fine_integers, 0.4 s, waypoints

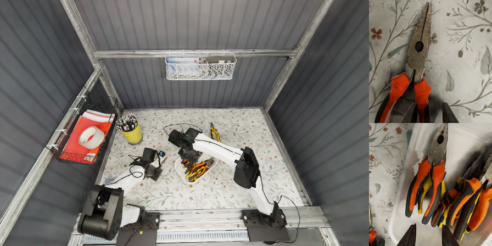R 277 45 108, 12 -6 -99, -55 -83 -2, 29. L 242 244 18, 30 -11 -95, -52 -85 -6, 26. Camera -89 76 884, 62 -1 -78, -2 -100 -1
27688,4532,10824,29818,-9029,2056,2863,24163,24388,1817,29550,-8496,5005,2630

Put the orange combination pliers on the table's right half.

28058,3123,11624,29151,-9376,2529,2920,21674,24942,7317,29629,-8501,4085,2714
